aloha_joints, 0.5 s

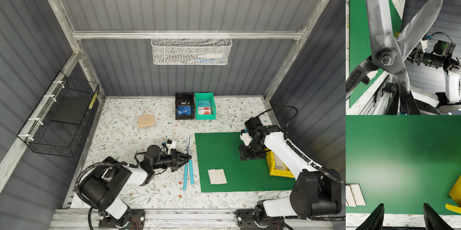R joints 5 83 61 -65 3 0, 247 -287 95, 3 -3 -100, 9 -100 3, 53. L joints -35 92 22 59 43 -93, 233 2 128, 20 -97 -16, 20 -12 97, 13. Camera -108 61 900, 61 2 -79, 0 -100 -2
[-0.605, 1.611, 0.387, 1.027, 0.745, -1.617, 0.13, 0.089, 1.454, 1.057, -1.133, 0.048, 0.005, 0.55]

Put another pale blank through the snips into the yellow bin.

[-0.605, 1.611, 0.387, 1.027, 0.745, -1.617, 0.00, 0.633, 1.628, 1.048, -1.043, 0.101, 0.557, 0.55]
